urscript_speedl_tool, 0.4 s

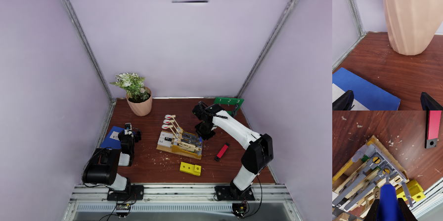R 210 731 392, 1 100 -2, 57 -3 -82, 23. L -257 789 482, -18 28 94, 98 8 17, 86. Camera 884, -1 77 64, 100 1 0

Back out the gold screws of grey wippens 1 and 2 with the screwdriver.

speedl(in_tool([-0.005, 0.001, 0.001, 0.00, 0.00, 0.00]), a=5) # right
rq_move(220) # right
speedl(in_tool([0.000, 0.000, 0.000, 0.00, 0.00, 0.00]), a=5) # left
rq_move(0) # left
